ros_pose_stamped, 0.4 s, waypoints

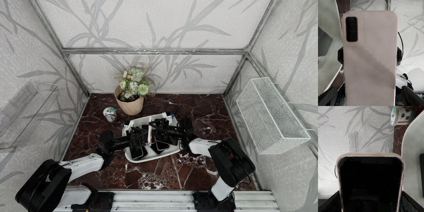R 308 12 198, 18 98 -2, -2 -1 -100, 75. L 260 42 198, 30 -95 -2, 3 -1 100, 88. Camera -60 -28 847, 62 0 -78, 0 -100 0
right_pose: {position: {x: 0.3083, y: 0.0118, z: 0.1981}, orientation: {x: -0.709, y: 0.072, z: -0.058, w: 0.699}}
right_gripper: {position: 0.0750}
left_pose: {position: {x: 0.2602, y: 0.0418, z: 0.1979}, orientation: {x: 0.705, y: 0.118, z: 0.100, w: 0.692}}
left_gripper: {position: 0.0882}

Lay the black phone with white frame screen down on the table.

right_pose: {position: {x: 0.3083, y: 0.0118, z: 0.1981}, orientation: {x: -0.711, y: 0.075, z: -0.059, w: 0.697}}
right_gripper: {position: 0.0562}
left_pose: {position: {x: 0.2643, y: 0.0436, z: 0.1992}, orientation: {x: 0.701, y: 0.127, z: 0.112, w: 0.693}}
